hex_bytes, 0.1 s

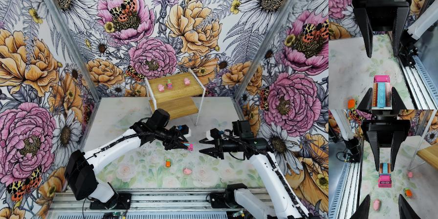R 178 624 304, -90 40 14, 16 1 99, 44. L 104 630 318, 87 47 -15, -17 0 -99, 24. Camera 893, 1 77 64, 100 -1 0

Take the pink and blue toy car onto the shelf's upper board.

80080080080080080081D8058017FE800800800C83
